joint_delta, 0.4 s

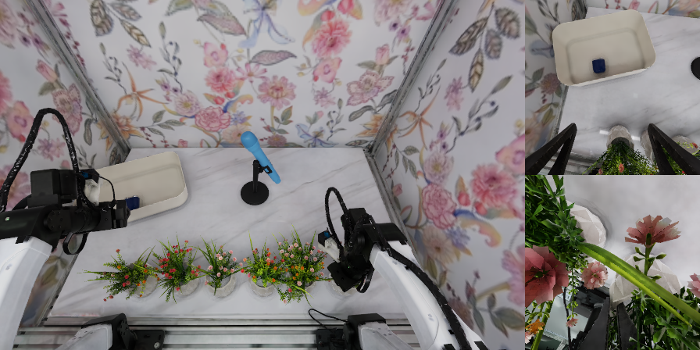R joints 3 63 44 -74 -7 -25, 138 -273 102, -6 12 -99, 47 -87 -13, 9. L joints 10 62 65 -59 1 1, 268 350 236, 56 9 -83, 16 -99 0, 93. Camera -58 -59 794, 64 0 -77, -1 -100 0

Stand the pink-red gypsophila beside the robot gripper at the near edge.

R497511449550499487540 L500500500500500500501
